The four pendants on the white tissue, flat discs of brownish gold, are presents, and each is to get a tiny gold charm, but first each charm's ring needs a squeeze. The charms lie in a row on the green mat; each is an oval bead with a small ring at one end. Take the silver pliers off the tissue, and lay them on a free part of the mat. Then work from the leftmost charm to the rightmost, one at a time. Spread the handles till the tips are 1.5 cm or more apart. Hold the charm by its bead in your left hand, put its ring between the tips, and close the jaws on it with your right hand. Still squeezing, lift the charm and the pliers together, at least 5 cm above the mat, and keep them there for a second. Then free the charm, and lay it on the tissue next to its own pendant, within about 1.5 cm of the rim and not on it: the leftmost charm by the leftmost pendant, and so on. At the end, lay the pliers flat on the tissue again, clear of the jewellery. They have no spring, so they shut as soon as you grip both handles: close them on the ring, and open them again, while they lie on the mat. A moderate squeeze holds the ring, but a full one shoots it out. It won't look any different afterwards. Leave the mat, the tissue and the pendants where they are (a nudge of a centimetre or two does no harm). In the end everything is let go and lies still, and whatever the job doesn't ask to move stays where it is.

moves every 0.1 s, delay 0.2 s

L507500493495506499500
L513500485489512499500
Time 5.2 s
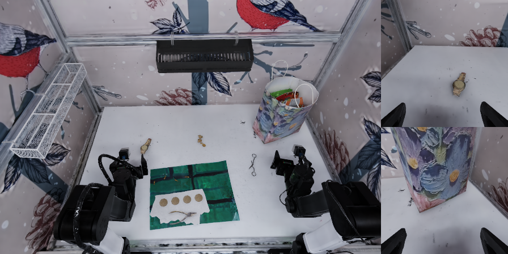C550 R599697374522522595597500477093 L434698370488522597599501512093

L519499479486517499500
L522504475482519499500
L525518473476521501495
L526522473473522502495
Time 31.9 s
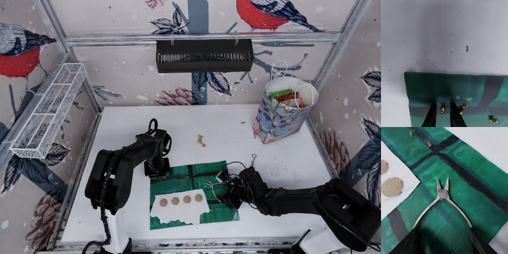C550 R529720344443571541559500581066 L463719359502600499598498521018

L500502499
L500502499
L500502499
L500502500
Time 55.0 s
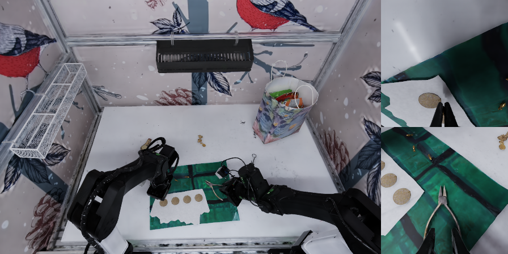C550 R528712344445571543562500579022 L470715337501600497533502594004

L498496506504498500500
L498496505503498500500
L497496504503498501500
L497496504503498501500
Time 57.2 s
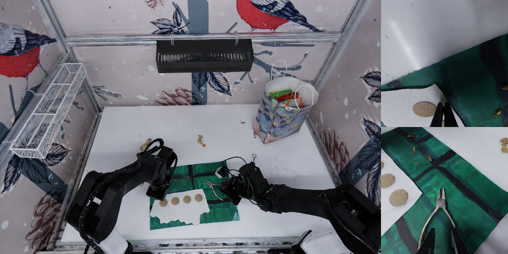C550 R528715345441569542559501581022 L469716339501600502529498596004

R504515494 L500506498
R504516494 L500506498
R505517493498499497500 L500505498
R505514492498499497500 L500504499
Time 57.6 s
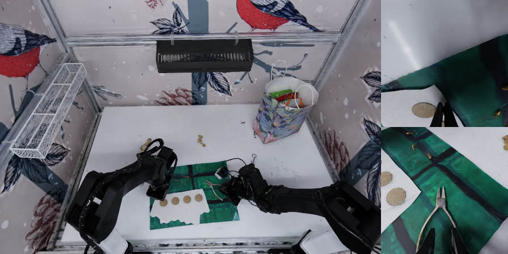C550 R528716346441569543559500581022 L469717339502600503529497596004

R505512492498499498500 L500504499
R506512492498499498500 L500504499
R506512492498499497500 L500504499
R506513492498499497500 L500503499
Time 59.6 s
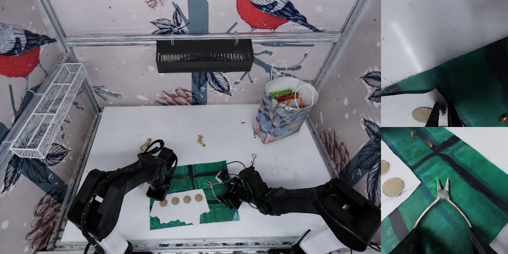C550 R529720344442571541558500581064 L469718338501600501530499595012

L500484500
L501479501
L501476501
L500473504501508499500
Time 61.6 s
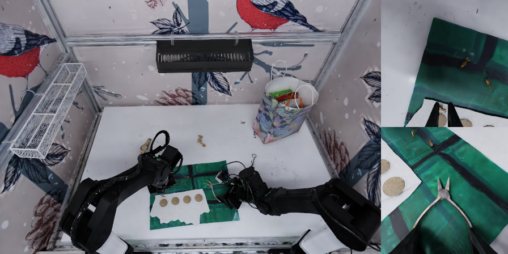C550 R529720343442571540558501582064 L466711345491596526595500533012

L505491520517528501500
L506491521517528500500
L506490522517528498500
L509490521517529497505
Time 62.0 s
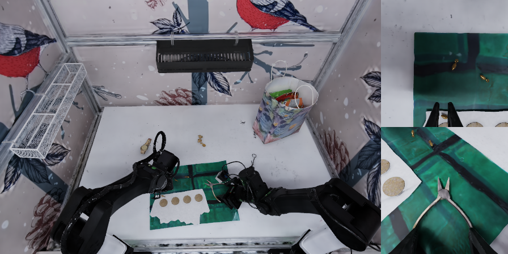C550 R529720343442571540558501582064 L465712347498592538600500507012

L511490520517529495505
L513491519515524495500
L514492519513519495500
L514492519511515495500
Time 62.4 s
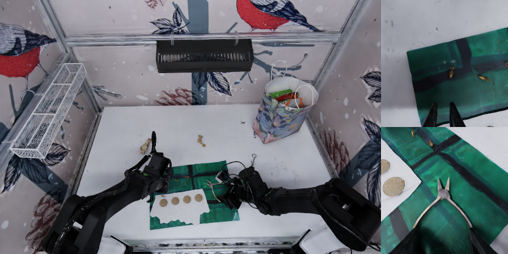C550 R529720343442571540558501582064 L463713349507589545599499486016

L512494518510512495500
L510498516508510495500
L509500513507509496500
L509499510506507496500
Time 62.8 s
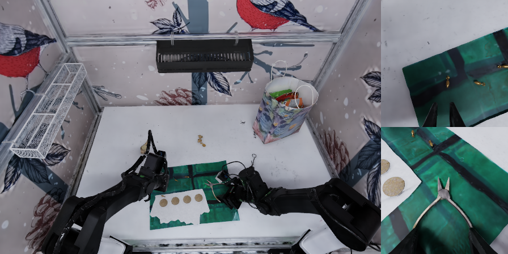C550 R529720343442571540558501582064 L464713353514586549597499475016

L508496508506505496500
L508494507505503496500
L507495507504502497500
L506495506504502497500
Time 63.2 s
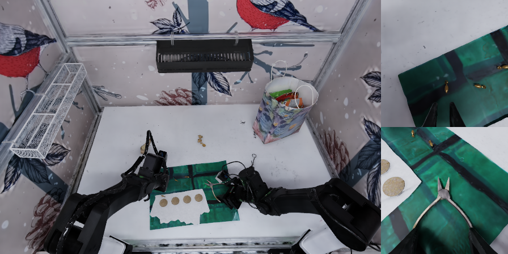C550 R529720343442571540558501582064 L465714354516585550596499471016

L506495506504502497500
L505495505503501497500
L504497503502501498500
L502498502
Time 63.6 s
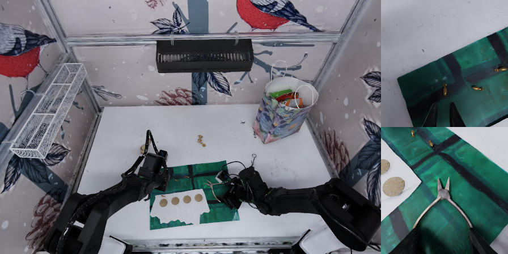C550 R529720343442571540558501582064 L466713355519583552595498470016

hold
hold
hold
hold
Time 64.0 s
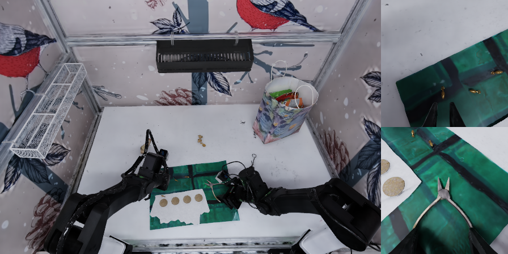C550 R529720343442571540558501582064 L467713356520583553595497469016

L500505503500498500500
L501509506
L501511507500497500500
L501511505
L500509504
L500507502
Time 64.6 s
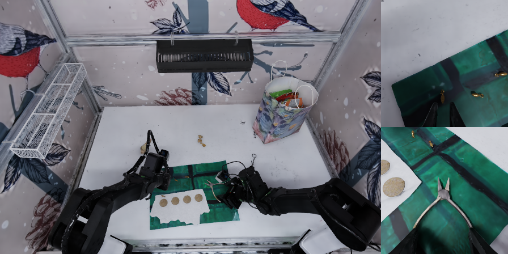C550 R529720343442571540558501582064 L467716357519583552595497469016

L500508501
L500507501
L500507502
L500506501
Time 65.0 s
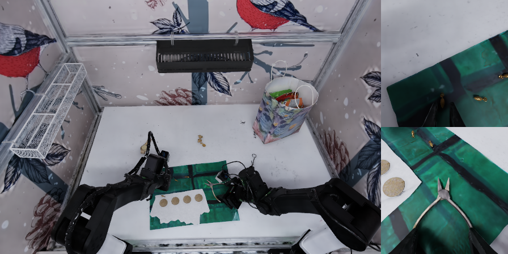C550 R529720343442571540558501582064 L467718357520583552595497470016

L500505501
L500504501
L500503501
L499503500
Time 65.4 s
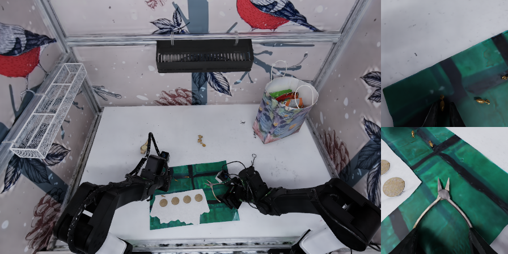C550 R529720343442571540558501582064 L467719357520583553595497470016

L499502500
L499502499
L499502499
L498502500
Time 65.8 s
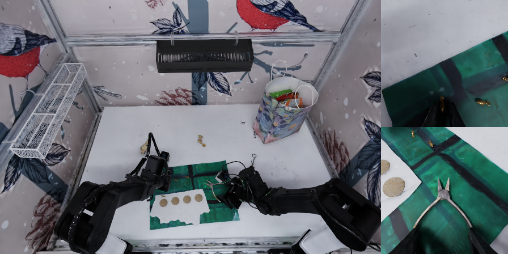C550 R529720343442571540558501582064 L467720358520582553595496470016

L498502500
L498502499
L499502499
L499502499
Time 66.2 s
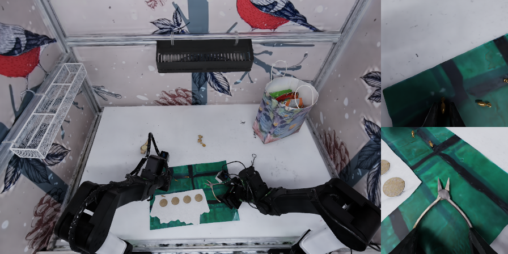C550 R529720343442571540558501582064 L467720358519582554596496472016

L499502498
L499502498
L499502498
L499502498
L499502498
L499502498
L499502499
L499502499
L499501499
L499501499499500501494
L499501499499500501493
L500501499499500500491
L502501499499501499495
L503499499
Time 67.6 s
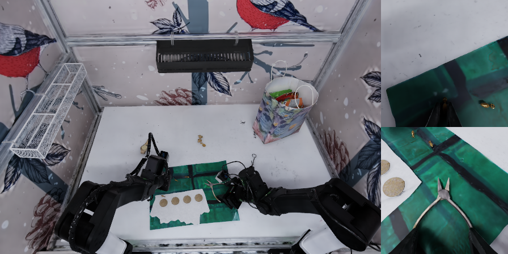C550 R529720343442571540558501582064 L466720358516582555596499473006

L504497498
L507488498498507499500
L510478498498513499500
L515470498499519499500
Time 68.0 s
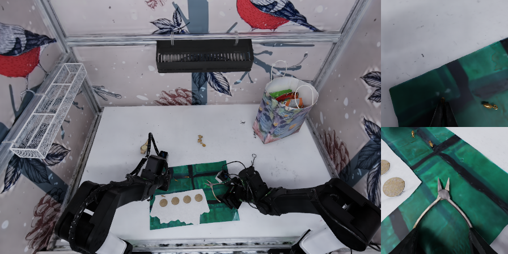C550 R529720343442571540558501582064 L466720358516582554596499473004

L520463500501522497500
L523463505505525496500
L524468508507528495500
L525475508507530495500
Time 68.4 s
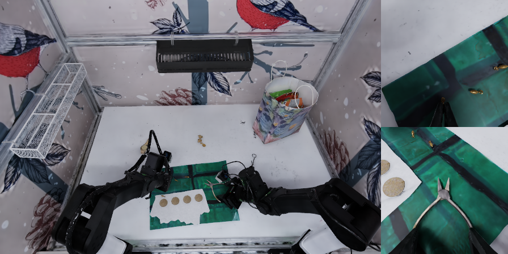C550 R529720343442571540558501582064 L469715356526586544589497454004

L527478508507532495500
L530480509508532494500
L531483509508533494500
R500494500500500500493 L530484508508532494500
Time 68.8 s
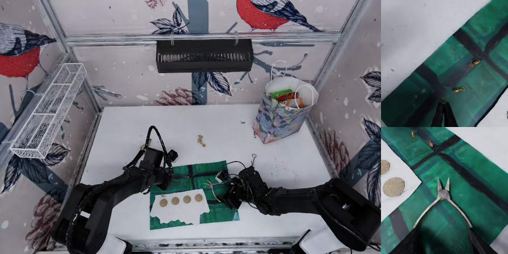C550 R529720343442571540558501582064 L474714356537585537576495435004

R501488501500500500493 L530483508508533493500
R500481501501500500495 L530482508508532492500
R500475501 L529482508508532492500
R500477501 L529483506507532492500
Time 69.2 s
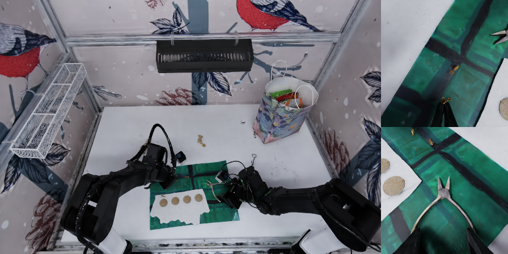C550 R529717344442571540558501582057 L481715358550584523551494414004

R501484499 L529483505506533492500
R502491498 L529483504506533492500
R502495498 L528484502505533491500
R501496499500501499518 L528485499505532491500
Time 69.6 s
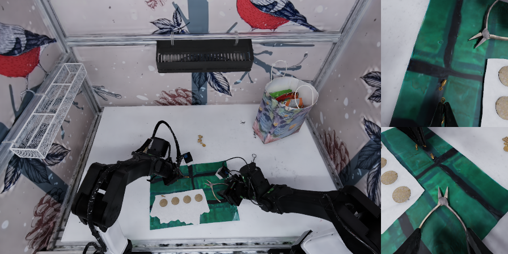C550 R529713344442571541558501582057 L486715360556582511529493404004

R499495500501502500518 L527486498504532491500
R498495501501502501528 L528486496503533491500
R498496502502503501519 L529485496502533491500
R498501502502502501510 L528485495502532491500
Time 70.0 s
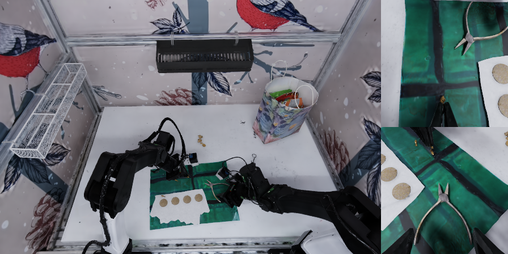C550 R529714343443572540559501581087 L493715362560580493497494400004

R498507502 L526486493501532491500
R499512501 L524488490500532492500
R501517499 L522489489499531492500
R501514498 L519492487498526492500
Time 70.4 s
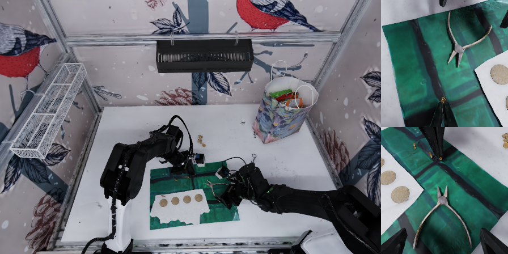C550 R528716344443571541560501580092 L500716364558578476468495405004

R501509499 L516494486498520493500
R500505500 L513494487498514494500
R500504499 L511493490498510494500
R501505498 L511493494499508494500
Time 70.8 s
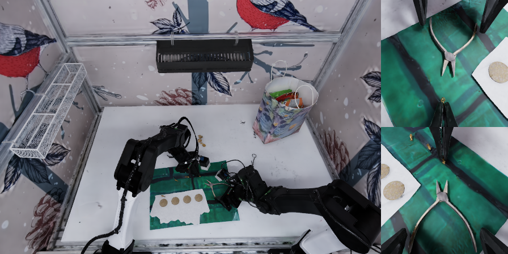C550 R528718344443571542560501580092 L504719362553577464450494413004

R502505497 L510494496499506494500
R502505497 L511495496499505494500
R502505497 L511495496500505494500
R502505497 L511494496499504494500
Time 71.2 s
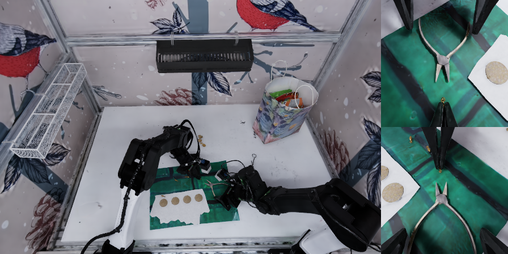C550 R528718345443570542560501580092 L504720361552577462446494416004

R502504497 L510494496499503495500
R501502499 L510494497499503495500
L509494497499502496500
L509494497499502496500
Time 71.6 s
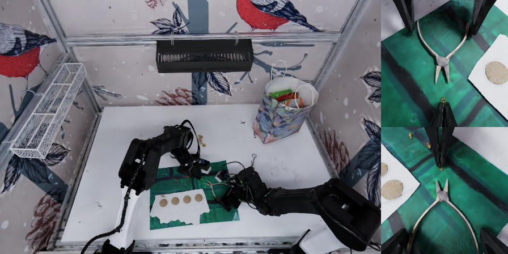C550 R529720344443571542560500580092 L505720361552576461445495417004

L507494497499502496500
L505495499499501497500
L502495501
L500495502
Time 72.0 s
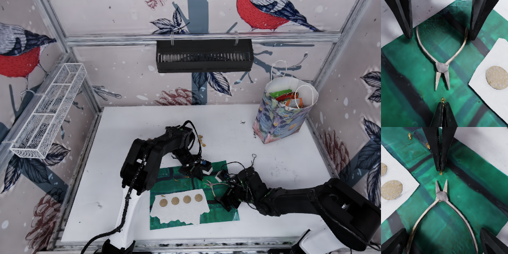C550 R529720344443570543560500580092 L507720360553574459443496418004

L499496501
L499497501
L499498501
L499498501
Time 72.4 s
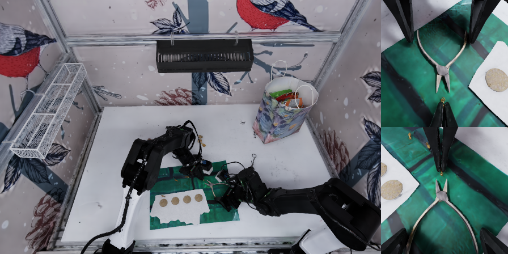C550 R529720344443570543560500580092 L508719360554574459443496418004

L500498501
L500498501
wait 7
L502499498501499501500
R500501500 L503500496502499502500
L503501497502499502500
L503501497502499502500
L502500498503499502500
L500501499503499502500
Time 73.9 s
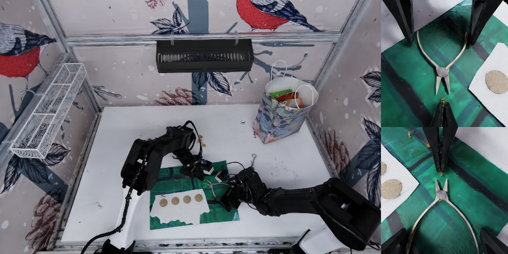C550 R529720344443571542560500580092 L508719359553574459443495418004

L499501500503499502500
L499500501503500502500
R500500500500500500493 L498501500
R500499500500500500493 L498501500
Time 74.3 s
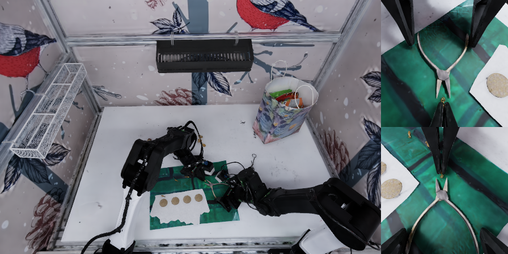C550 R529720344444571542560500580091 L509719359554574459443496418004

R500499500500500500488 L498501500
R500499500500500500492
R500499501500500500489 L499502501
R500500500500500500493 L499503500
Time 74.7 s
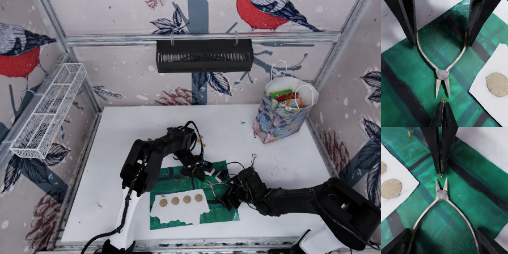C550 R529720344443571542560500580077 L508719359552576461443497418004

R500499500500500500489 L500503499
R500499500500500500492 L500502499
R500499501500500500495
hold
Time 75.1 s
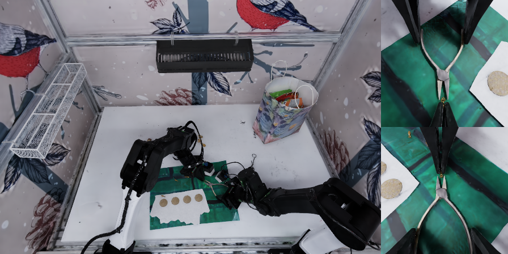C550 R529720344443571542560500580064 L508720359552576461444497418004

hold
R499499500
L501498498
L501495497
L500495498
L500496499
R499499501 L500497500
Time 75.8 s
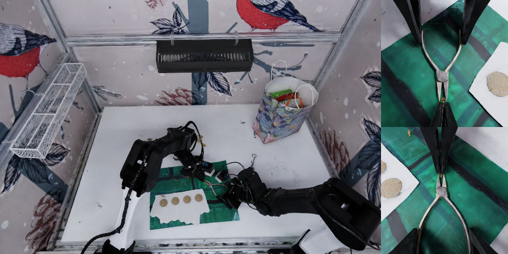C550 R529720344444571542560501580064 L509719359552576461443497418004

R499499501 L499497499
R499498501 L499497499
R499499501 L499498499
R499499501 L499498499
R499498501
R499499501
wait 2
R499499501
R499499501
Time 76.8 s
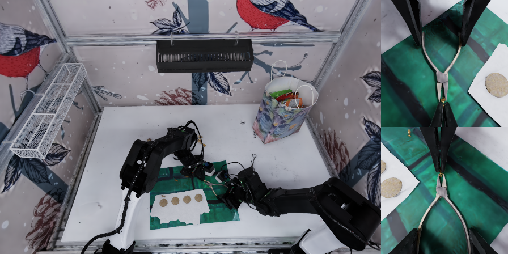C550 R529720344444571542560501580064 L508719359552576461443497418004

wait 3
L501501500
L501503500
L501504500
L501504501
L501504502
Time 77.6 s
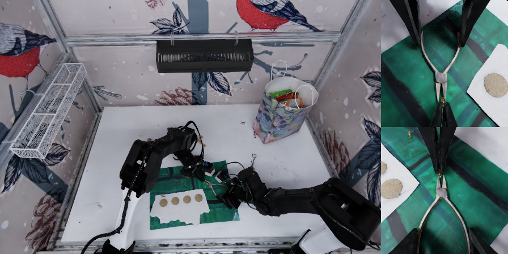C550 R529720344443571542560500580064 L508719358552576461443496418004

L501504502
L501504502
L501505501
L501504502
L501504501
L501504501
L501503500
L500503500
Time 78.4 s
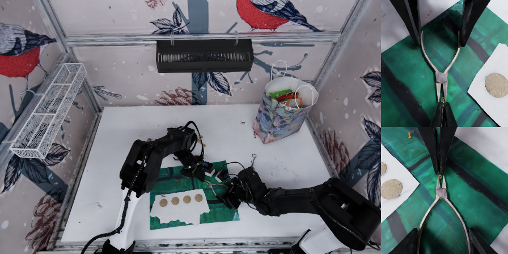C550 R529720344443571542560500580064 L509719359552576461443497418004

L500503499
L500503499
L500503499
L499503499
L499503499
L500503499
L500503499
L500502499
hold
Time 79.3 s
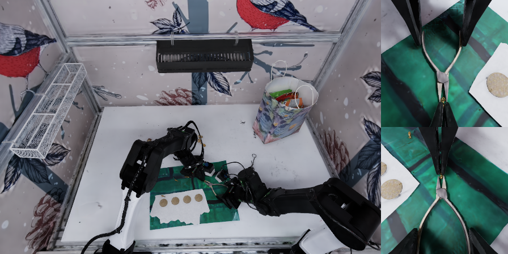C550 R529720344443571542560500580064 L509720359552576461443497418004

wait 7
R500500500500500500490
R500500500500500500490
R500500500500500500494
hold
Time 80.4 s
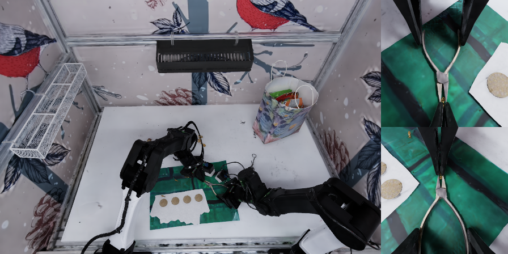C550 R529720344444571542560500580057 L508720359552576461443497418004

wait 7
R500498500 L500498500
R500497500 L501497500
R500493500 L501494500
R500490500 L501490500
R500484500 L500484500
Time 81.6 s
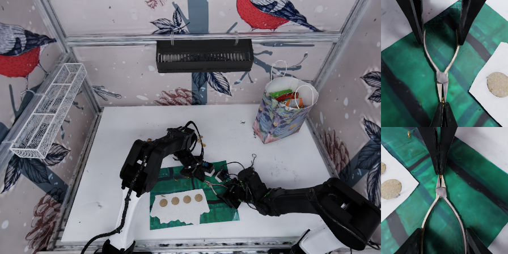C550 R529720344444571542560500580056 L508720359552576461444497418004

R500479500 L501478500
R499473501 L500472501
R499469502 L500467502
R498467503 L499465503
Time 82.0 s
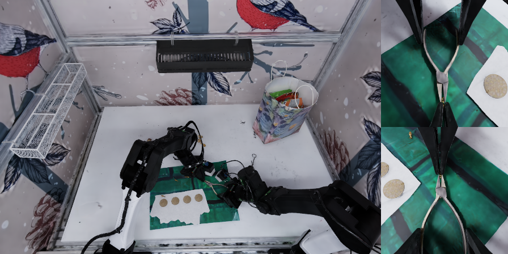C550 R529717343445573541560501580056 L509717358552575459444494418004

R498466503502500502500 L499462503504500500500
R498470503502500502500 L499463503504500500500
R498473503503500502500 L499465503505500500500
R498478503503500502500 L499469503505500500500
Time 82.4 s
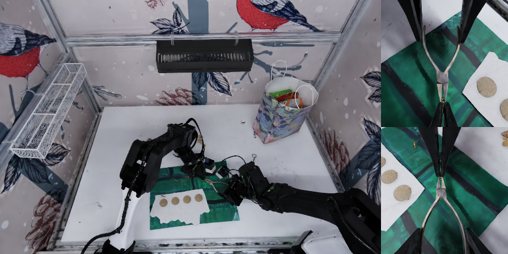C550 R529710343445573540560501580055 L509712358552575458444493418004

R498481503503500502500 L499472503505500499500
R498484503503500502500 L499475503505500499500
R498486503503500502500 L499477503505500499500
R498487503503500503500 L499478503505500499500
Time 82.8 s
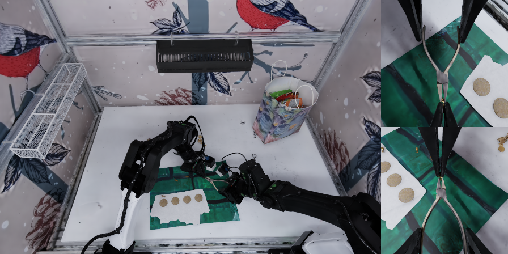C550 R529708343445573540560501580055 L509710358552574458444492418004

R498487504503500503500 L499478504505500499500
R498489504503500502500 L499480504505500499500
R498493503 L500486503503500499500
L502493501
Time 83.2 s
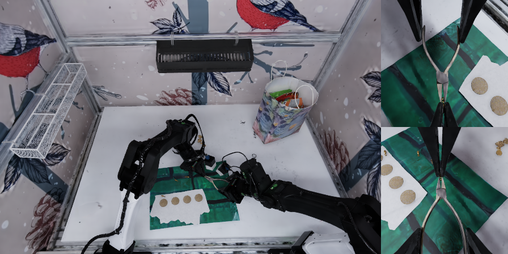C550 R529705344444571542560500580055 L508706359551576460444495418004

R501502500 L503498499
R501503499 L503499499
R501503499 L503499499
R501503499 L503499499
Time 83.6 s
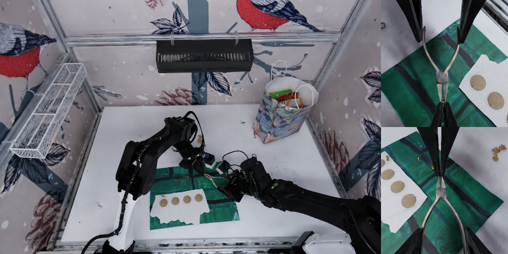C550 R528704344443571542560500580055 L508704359551577461444496417004

R501503499 L503499499
R501503499 L503499499
R501502499 L503499499
R501502499 L503499499
R501502499 L503499499
R501502499 L502499499
R501502499 L502500499
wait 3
R500503500 L501503500
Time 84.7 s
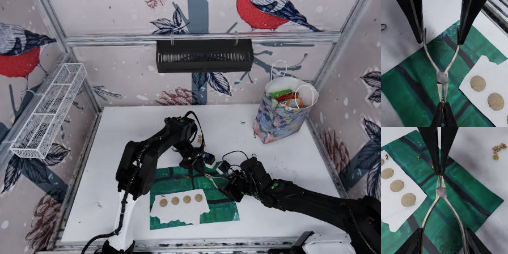C550 R528704344444571542560500580055 L508704359551576461444496417004

R500506500 L501506500
R500512500 L501512500
R499517500 L500518500
R499521500 L500525500
R498522501 L499530500
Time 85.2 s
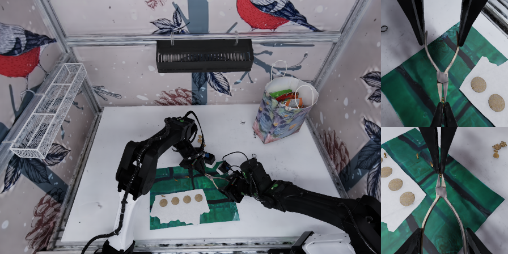C550 R529707344444572542560500580055 L509705359553575461444497417004

R498515501 L499526501
R497513501 L498528502
R498511501 L497529502
R498512501 L497531501499500503500
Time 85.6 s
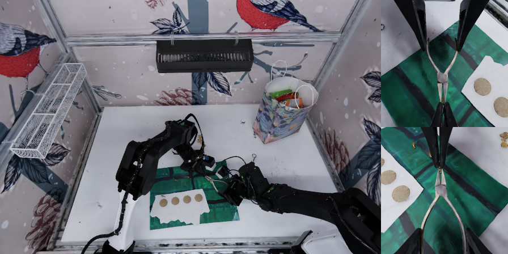C550 R529713344445572542561500580055 L509708359554575462443499418004

R498511500 L497532501499500503500
R498510500 L496531501499500504500
R497509500 L496530501499500504500
R497506501 L496528501499500504500
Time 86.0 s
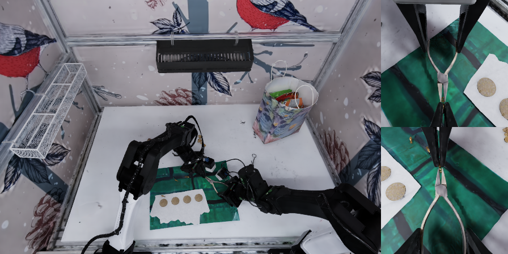C550 R529717344445572542561500579055 L509712359554575462443499418004

R498506500 L496528501499500504500
R498505500 L496527501500500504500
R497504500 L496527500499500504500
R497504500 L495526500499500504500
